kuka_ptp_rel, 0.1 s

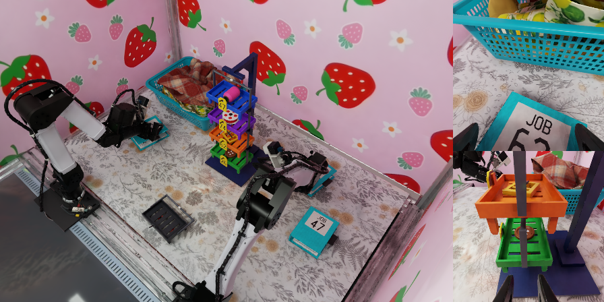R joints 2 135 101 -50 -77 -84, 449 -128 108, -1 98 -22, 100 1 -1, 25. L joints -4 90 22 38 -15 -5, 370 331 63, 85 22 -48, 23 -97 -4, 95. Camera -173 -534 1025, 49 43 -76, 65 -76 -1

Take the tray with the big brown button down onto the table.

R: PTP_REL {A1 0.67, A2 -0.32, A3 -1.01, A4 2.70, A5 0.08, A6 2.16}
R: GRIP(26.1)
